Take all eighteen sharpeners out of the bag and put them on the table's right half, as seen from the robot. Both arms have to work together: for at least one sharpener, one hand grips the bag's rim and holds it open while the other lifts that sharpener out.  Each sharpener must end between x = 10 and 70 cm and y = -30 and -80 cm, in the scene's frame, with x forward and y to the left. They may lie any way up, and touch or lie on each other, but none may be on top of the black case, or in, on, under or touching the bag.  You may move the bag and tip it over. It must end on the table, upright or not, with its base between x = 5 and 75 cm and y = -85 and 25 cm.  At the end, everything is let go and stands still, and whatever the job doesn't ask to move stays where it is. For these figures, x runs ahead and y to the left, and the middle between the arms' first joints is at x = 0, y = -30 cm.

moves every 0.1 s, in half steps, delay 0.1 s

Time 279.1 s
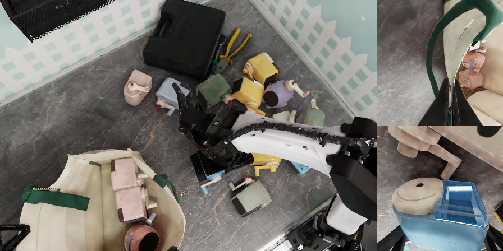C570 R520698293504599487594501535094 L421661254547579540585448501003

R482328510523498524500
R482330495527498524500
R476340485527498522500
R458354469528498520500
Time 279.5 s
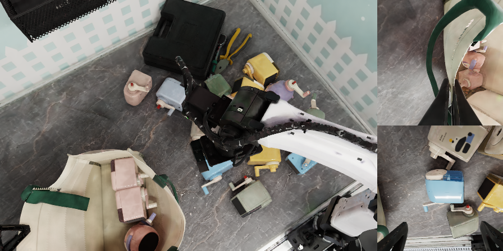C570 R517674295492600497593509535094 L421661254547579540585448501003

R447362460528498520500
R432370450529500521500
R423376446531500522500
R422406451529502518500
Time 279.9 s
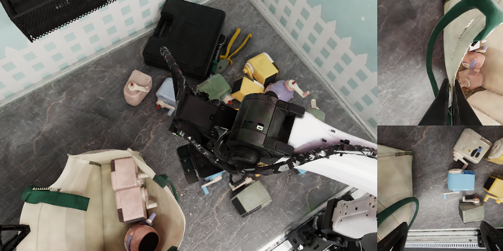C570 R507649285479597512590515541094 L421661254547579540585448501003

R426440460525504513500
R429460467522506509500
R445470479521506508500
R438472475521506511500
